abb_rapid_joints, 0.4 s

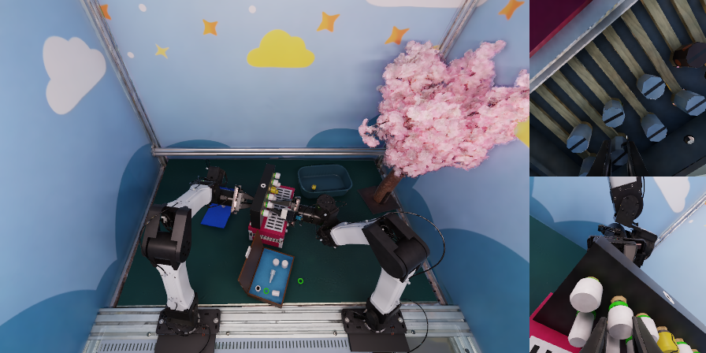R joints 31 104 43 62 -44 -42, 330 23 198, 28 96 1, 71 -22 67, 24. L joints -9 108 75 -36 81 -74, 344 81 196, -10 -99 -14, 78 -16 60, 15. Camera -131 65 903, 65 -1 -76, -1 -100 1
T_ROB_R: MoveAbsJ [30.8,103.9,43.1,62.0,-43.9,-42.0], vmax, fine, tool0;
T_ROB_R: g_MoveTo 23.7;
T_ROB_L: MoveAbsJ [-8.6,108.3,74.8,-35.5,81.4,-73.8], vmax, fine, tool0;
T_ROB_L: g_MoveTo 15.3;

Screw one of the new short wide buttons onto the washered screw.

T_ROB_R: MoveAbsJ [30.8,104.7,44.2,61.4,-45.5,20.5], vmax, fine, tool0;
T_ROB_R: g_MoveTo 0.0;
T_ROB_L: MoveAbsJ [-8.9,107.8,74.7,-35.1,80.8,-73.6], vmax, fine, tool0;
T_ROB_L: g_MoveTo 8.7;
